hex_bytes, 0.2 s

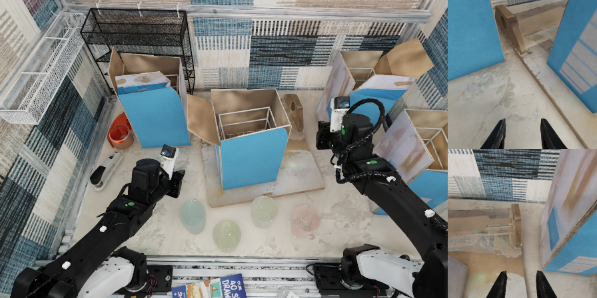R 292 639 519, -3 42 91, 100 -1 4, 29. L -162 745 424, 30 56 77, 93 0 -36, 36. Camera 861, -2 83 56, 100 2 0

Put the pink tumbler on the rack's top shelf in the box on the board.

8B97727A78267497D7B2B82891979276F7F887C9D0
